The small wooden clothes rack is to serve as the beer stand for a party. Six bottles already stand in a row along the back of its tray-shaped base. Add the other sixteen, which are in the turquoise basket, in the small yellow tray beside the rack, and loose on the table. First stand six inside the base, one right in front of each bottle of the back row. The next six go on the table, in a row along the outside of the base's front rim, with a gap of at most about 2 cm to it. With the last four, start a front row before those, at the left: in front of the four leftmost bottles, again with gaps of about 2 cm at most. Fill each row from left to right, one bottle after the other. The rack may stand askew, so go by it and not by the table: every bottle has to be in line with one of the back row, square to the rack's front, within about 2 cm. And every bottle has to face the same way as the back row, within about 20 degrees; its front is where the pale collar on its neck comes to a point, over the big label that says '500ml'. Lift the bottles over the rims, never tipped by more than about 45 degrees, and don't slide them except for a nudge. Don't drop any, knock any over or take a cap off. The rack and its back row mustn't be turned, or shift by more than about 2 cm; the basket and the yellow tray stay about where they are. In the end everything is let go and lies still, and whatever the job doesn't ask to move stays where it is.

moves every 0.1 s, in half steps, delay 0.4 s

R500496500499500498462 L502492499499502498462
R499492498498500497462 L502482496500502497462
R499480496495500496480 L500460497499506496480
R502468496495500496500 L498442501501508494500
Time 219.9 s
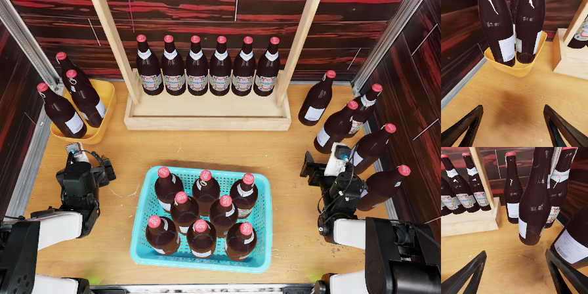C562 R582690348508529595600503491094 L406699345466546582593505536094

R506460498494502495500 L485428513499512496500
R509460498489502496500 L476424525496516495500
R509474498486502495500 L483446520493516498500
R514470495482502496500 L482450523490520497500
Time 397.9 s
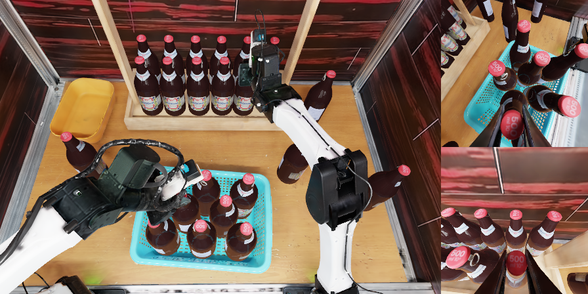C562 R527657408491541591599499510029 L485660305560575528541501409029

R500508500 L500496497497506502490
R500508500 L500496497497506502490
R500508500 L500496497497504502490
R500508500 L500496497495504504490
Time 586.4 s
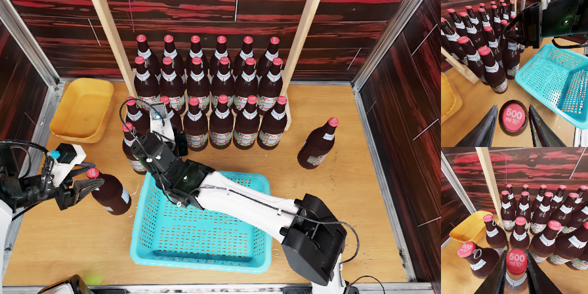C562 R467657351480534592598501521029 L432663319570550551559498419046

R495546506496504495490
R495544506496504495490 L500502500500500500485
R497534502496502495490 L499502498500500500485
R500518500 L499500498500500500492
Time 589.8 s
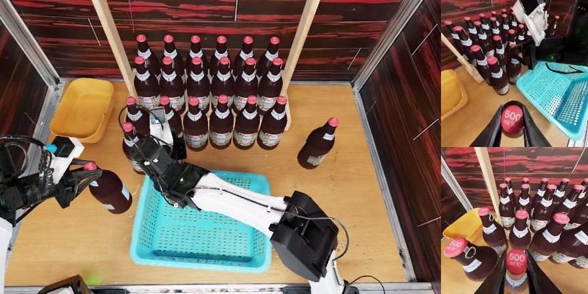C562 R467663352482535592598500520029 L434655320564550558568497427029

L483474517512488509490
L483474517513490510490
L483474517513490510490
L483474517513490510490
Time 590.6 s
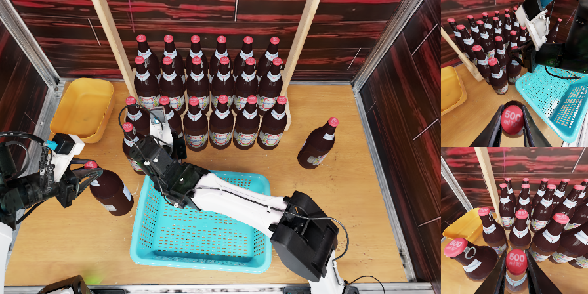C562 R467663352482535592598500520029 L435653319562551560572495430029

L498498504
hold
hold
hold
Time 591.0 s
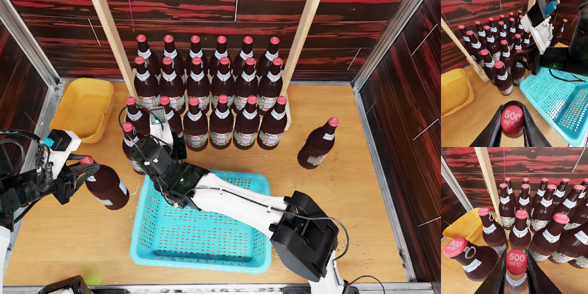C562 R467663352482535592598500520029 L433651321559550564574499433029

R500498500500500500529
R500498500500500500529
R500500500500500500525
R493540500493498490500
R487588500485494479500
R487602500482494476500
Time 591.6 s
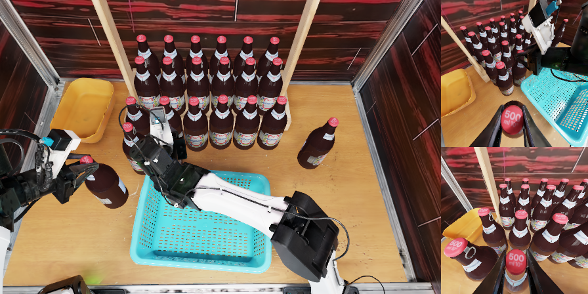C562 R467660352482533593598502519043 L433650321558550564574500433029

R489596498482494476500
R493576498486494481500
R497534490490496487500
R503496483498496494500
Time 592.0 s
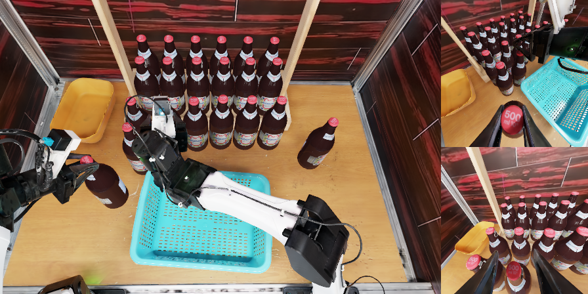C562 R468652352481526595598508517056 L433650321558550564574500433029

R506460471
R510434463
R517406453501498502500
R523380451
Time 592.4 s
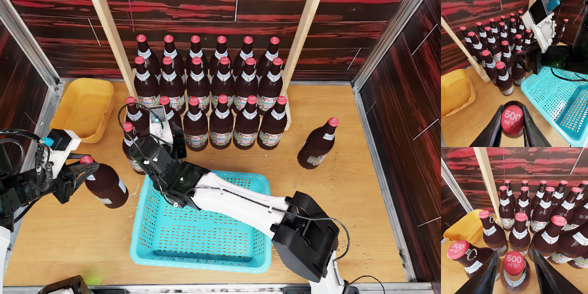C562 R467662352482535592598500519056 L433650321558550564574500433029

R524388465503502508500
R537398473502500509500
R551416478499498506500
R574432483497494502500 L500492503503496500490
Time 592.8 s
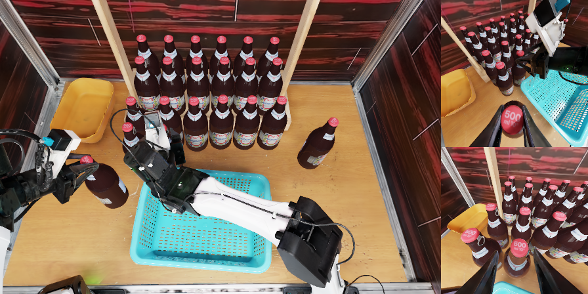C562 R466661347481538590597496522056 L433650321558550564574500433029

R590444488494490502500 L502484506503494500490
R584460493494492502500 L500480507503492500490
R586470501496490501500 L500466510503486500490
R583478501496488501500 L497452512506480501490
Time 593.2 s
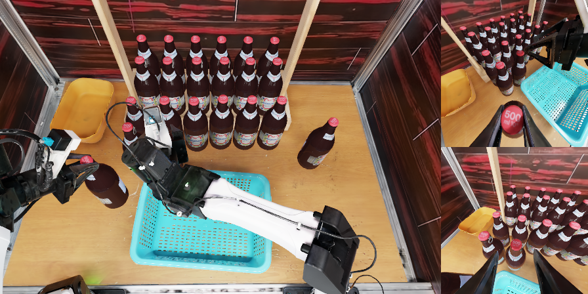C562 R469648341478539589597497526056 L433650321558550564574500433029

R591486502494486499500 L496442518508476504490
R567476503498488501500 L493452515507478502490
R564474502500488503500 L491440522510472503490
R567480503498486501500 L490430527511464502490
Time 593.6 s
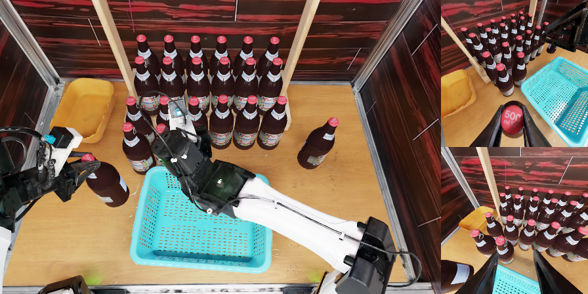C562 R482644340474542587596498529056 L434649322557550565575501434029

R578488502497484500500 L492416533514458502490
R591484505497486500500 L495402536517452500490
R590480503498484501500 L491396539520446497490
R577484500498482501500 L487400540520446497490
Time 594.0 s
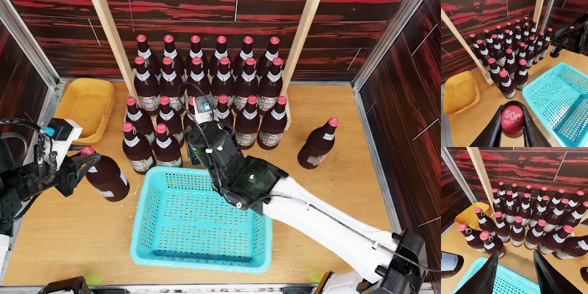C562 R494644341471546584594498533056 L436642324552550569580502439029

R576488499499482498500 L486412542520442497490
R575492497499480498500 L489420546519440496490
R566494496499482498500 L484436546516442495490
R569492496499482498500 L487444547517438493490
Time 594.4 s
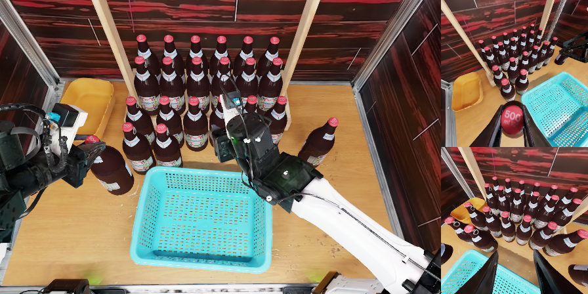C562 R508644344469550581593499537056 L441632325543549575586503449029

R569490496499480498500 L490444544518434494490
R558490494499480498500 L485444541519436496490
R562492494500480497500 L490444540521434495490
R561492492500478497500 L489446538522430493490
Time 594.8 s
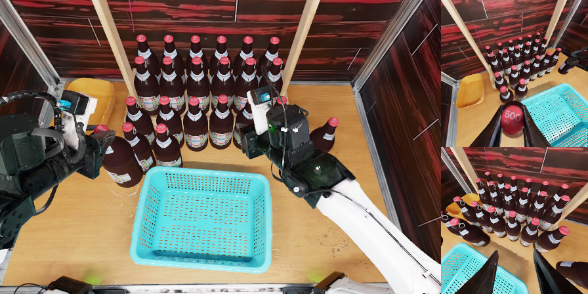C562 R522645346466553578591499540056 L447625327534548581592502460029

R547490490502480499500 L475450536522434496490
R557488493502482499500 L478454534520434497490
R560484493502480499500 L479454533522432499490
R541480492504482499500 L467454529521436502490
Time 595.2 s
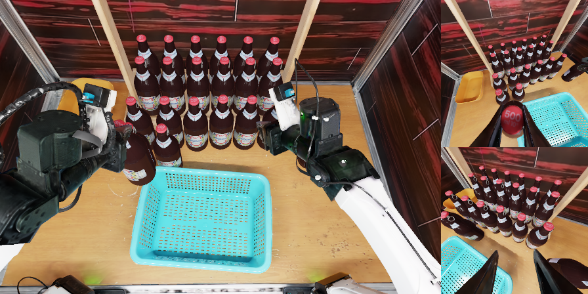C562 R534646347464556574590499544056 L455624329523549584596502472029

R546476498506482498500 L473458527522438503490
R547482500503480498500 L472460523522436503490
R560484503503480498500 L475460526522434509490
R568488504502482496500 L480464527523434511490
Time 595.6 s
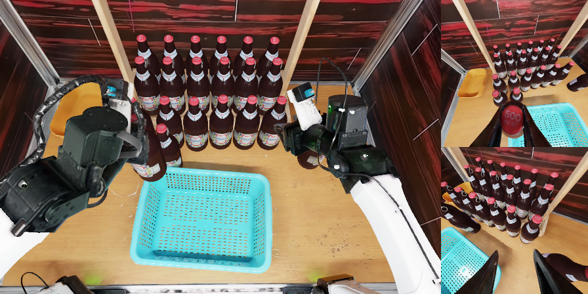C562 R546648348461560570588500548056 L462623332511549586599502486029

R557490500502480496500 L477468527523436511490
R552490499503478498500 L471472524522438513490
R548492497502480499500 L468476524521444515490
R548494497502480499500 L465478523519448516490
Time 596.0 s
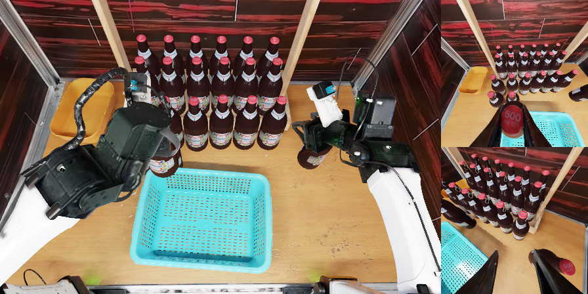C562 R557648349459561568586500551056 L469622335501549587600501499029

R540494497502480499500 L463482525517452517490
R539494496503482498500 L465484523516456518490
R534494495503484498500 L462486523516460518490
R532496496503484498500 L462488523516462518490
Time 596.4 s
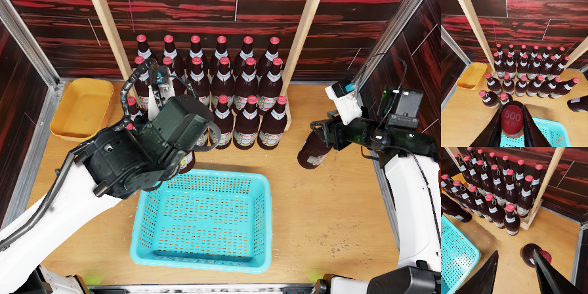C562 R568649351457564564583500556056 L477623339492551586599498510029

R528496497503486500500 L460490520514464519490
R525496497503486500500 L459488518513468518490
R514494495504490502500 L452484513514470519490
R509490496504490502500 L449484508514472519490
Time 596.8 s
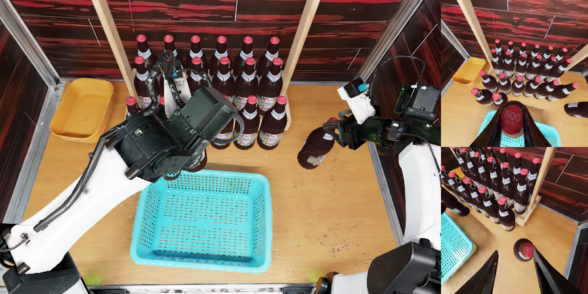C562 R575651352455565561581500559056 L482625342489554583599495516029

R509490496504492502500 L446482508515472521490
R510490497504492502500 L446482508515474521490
R512494499504494502500 L446480510517474523490
R510494497504494502500 L444480509517474523490
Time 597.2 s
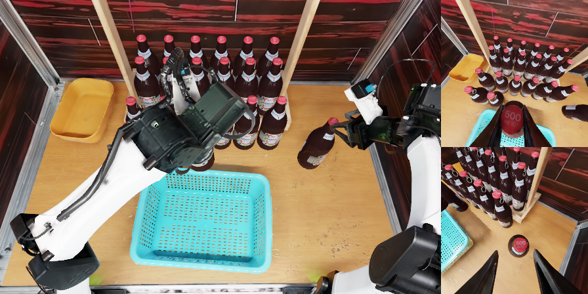C562 R580653352454567559578499562056 L486627344487557581598493520029

R506490498504494502500 L444478509518474524490
R506488498504494502500 L444476509518474524490
R507488500505494504500 L443476507518476524490
R504488499505496504500 L444474509519476523490
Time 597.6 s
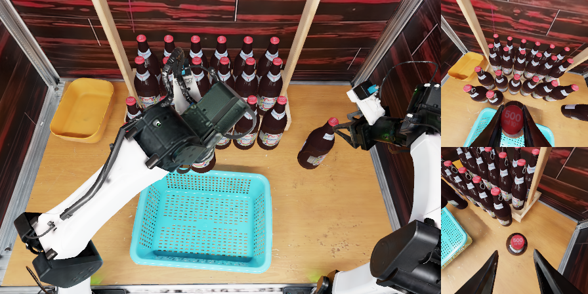C562 R582654352453567557577499564056 L486628344487558580597493521029

R500488497505496504500 L447474509519478523490
R498484497505496504500 L453472510521478522490
R498484497505496504500 L457472509520480520490
R498484497504496505500 L462474509519484519490
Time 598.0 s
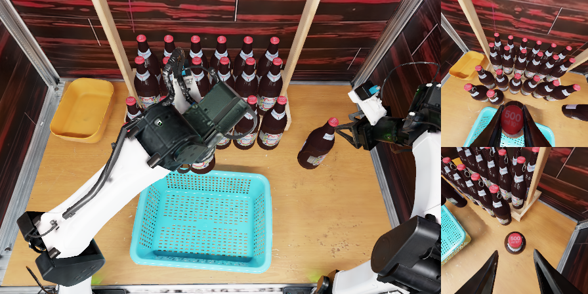C562 R584655352453568556576499565056 L486628344486559580597493522029

R498484497504498505500 L467478509516486515490
R498486497 L473480507515488514490
R497492500 L479474505514490509490
R497494500 L481472504512492506490
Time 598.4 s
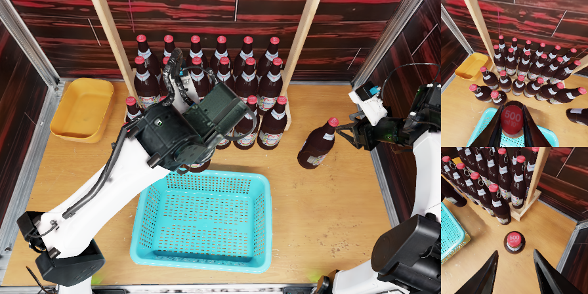C562 R584655352453568556576498565056 L483628344481557580597496526029

R499496498 L485476503511494504490
L490482503507496502490
L493486500
L497488500
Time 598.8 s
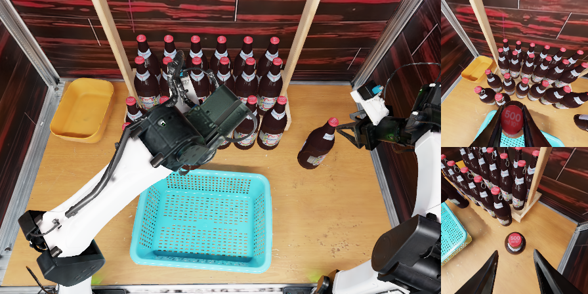C562 R584654352451566557575499566056 L481628345476553581596500529029

L499490498
L499492498
hold
L499504498
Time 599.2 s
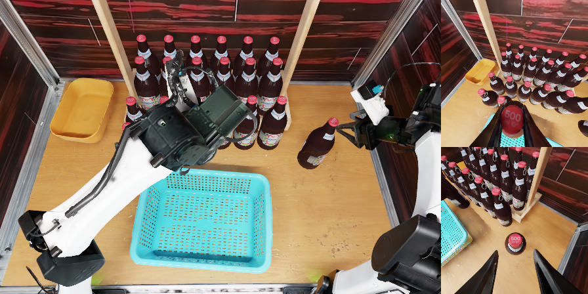C562 R584654352451566557575499566056 L480626345473550582595501531029

L499506498
L500506500
R498500501 L501512502
R497502502 L502520503
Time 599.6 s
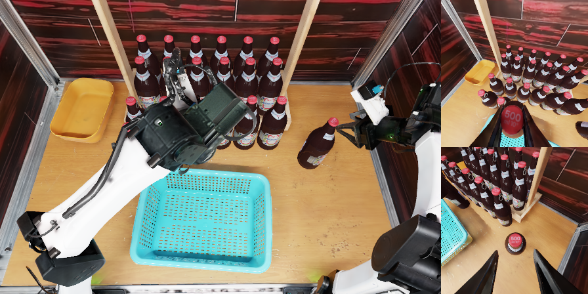C562 R584654352451566557575499566056 L480624345473549583595499531029

R496504505 L506538508
R495508506 L508552511
R494512509 L508558514
R493516510 L506562515
R491520512 L505562516
R490522513 L504558519
R491522514 L506562518
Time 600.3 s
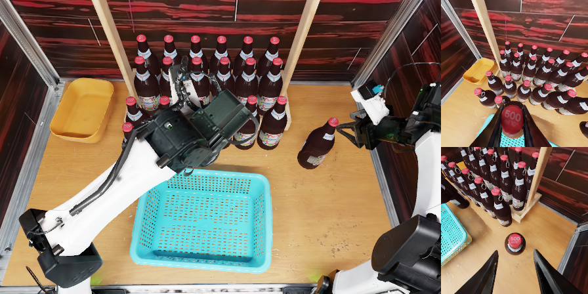C562 R584654352451566557575499566056 L481631346473550582595501531029

R492524516 L513578520
R492524516 L517594520490504500490
R492526516 L520604517486506501490
R492528516 L520606513482508503490
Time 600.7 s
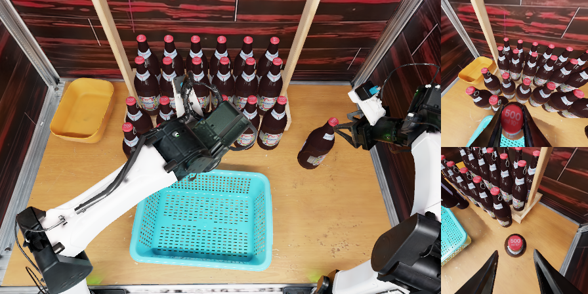C562 R583655353450565557575499566056 L482638348472547584595499532029

R493528518 L519592516487506502490
R493530518 L516578518490504500490
R495528516 L513572520493504498490
R495530516 L509568518493504498490
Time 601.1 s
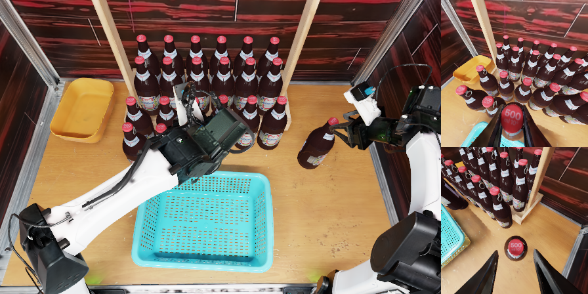C562 R582657355450565557575499566056 L482644351471546584594497533029

R495530516 L507568517493506498490
R496530515 L508562514493506500490
R496530515 L505560514493506500490
R498530514 L506552511493506500490
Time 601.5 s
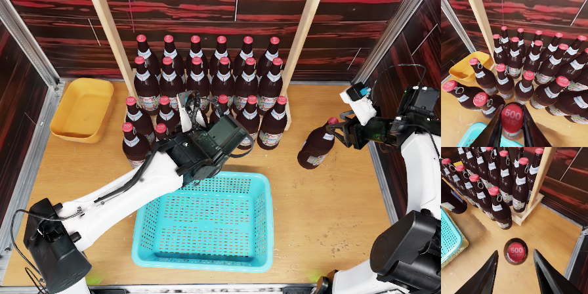C562 R580659356450565558575499566056 L482653352471548583594500533029

R497532512 L503552510493504500490
R498532511496502498493 L503548508493504500490
R498532511494502499493 L503546508491504502490
R500528510496502498481 L502542506491504502490
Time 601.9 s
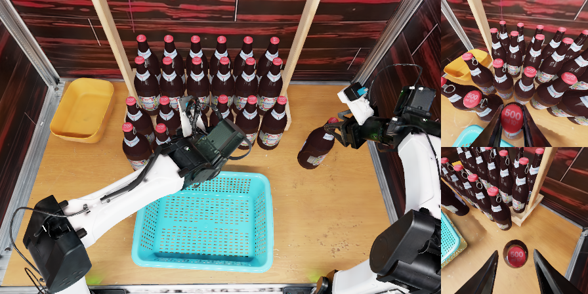C562 R579660357450564558575498566056 L482659353472548583594499533029

R500526510494502499485 L502540506491504502490
R500526510494502499492 L502538506491504502490
R499526508 L504538505491506502490
R500524507 L504538505491506502490
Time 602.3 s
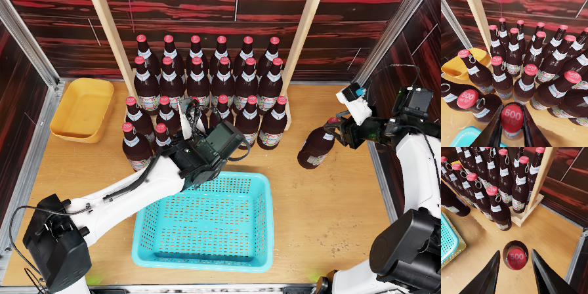C562 R579661357450564559575497566050 L482661353472547584594498533029

R501516504 L504536505491504502490
R501506502500500500485 L502530503491504502490
R500500500500500500486 L502522503494502502490
R502500499502500499492 L503518500494502502490
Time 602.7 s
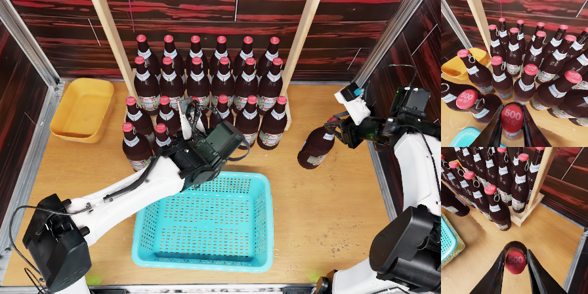C562 R579662358451565558575498566036 L482662354472547584595498532029

R502500499502500499493 L502516499
R502500499500500500493 L502516499
R501484504507498500472 L502516499
R499470508513496500490 L502516499
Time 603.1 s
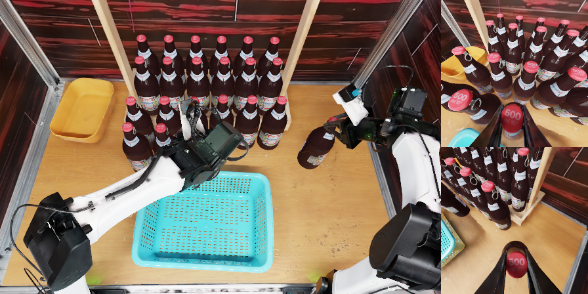C562 R579664359451566557575499566029 L483664354473549583595499531029

R497466510514496499490 L502516499
R497468510514496499490 L502516499
R497468510514496499490 L502516499
R497468510514496499490 L502516499
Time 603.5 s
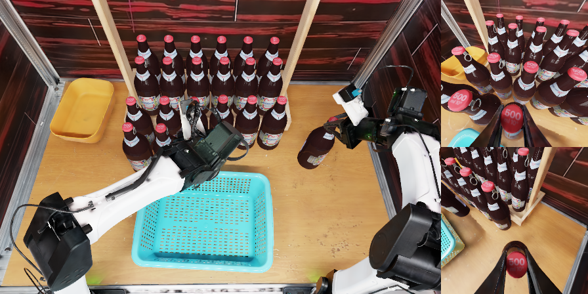C562 R579664359451566557575499566029 L483664354473549583595499531029

R497468510514496499490 L500516497
R497468510514496499490 L500514497
R497468510513498500490 L500514497
R497468510513498500490 L500514497
R499470508513498500490 L500514497
R499470508513498500490 L499514496
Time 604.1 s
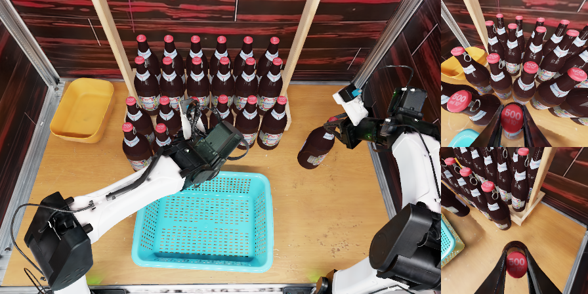C562 R579664359451566557575499566029 L483664355473549583595499531029

R497470510513496500490 L499514496
R496472508513496500490 L499514496
R496472508511496502490 L499514496
R495464504507502500490 L499514496
R493458500504506499490 L499514496
R494452499503510500490 L499514496
R496450498503510498490 L499514496
